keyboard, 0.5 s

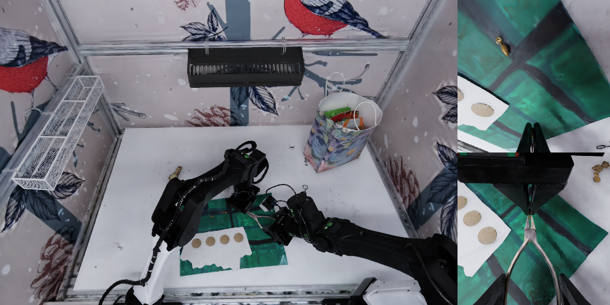R 129 816 372, -55 72 42, 61 0 79, 56. L 49 830 428, 9 99 -11, 60 4 80, 4. Camera 886, -1 77 64, 100 1 0

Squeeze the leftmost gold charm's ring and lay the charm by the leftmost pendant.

R> x1 L> x4
